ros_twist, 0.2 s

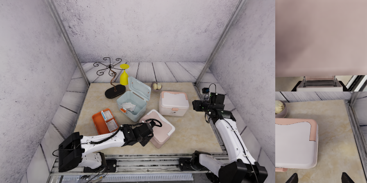R 329 -351 245, 76 -5 -65, -7 -100 0, 61. L 155 10 125, 34 -41 -85, -77 -64 0, 43. Camera -121 75 900, 65 -2 -76, -2 -100 1

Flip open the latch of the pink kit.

right_twist: {linear: {x: 0.000, y: 0.000, z: 0.000}, angular: {x: 0.00, y: 0.00, z: 0.00}}
right_gripper: {position: 0.062}
left_twist: {linear: {x: -0.001, y: 0.005, z: 0.000}, angular: {x: -0.42, y: -0.37, z: 0.01}}
left_gripper: {position: 0.039}
